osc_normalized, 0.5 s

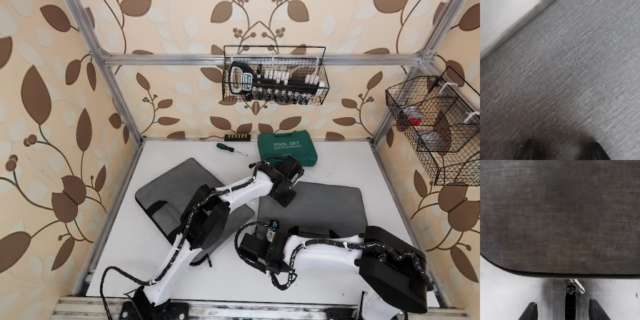R 173 -46 25, 35 -3 -94, -10 -99 -1, 39. L 395 -108 46, 28 -30 -91, -72 -69 1, 41. Camera -100 30 853, 64 4 -76, 3 -100 -2

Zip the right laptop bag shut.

[0.006, 0.009, 0.004, 0.009, -0.008, -0.009, 0.28, 0.000, 0.000, 0.000, 0.000, 0.000, 0.000, 0.13]
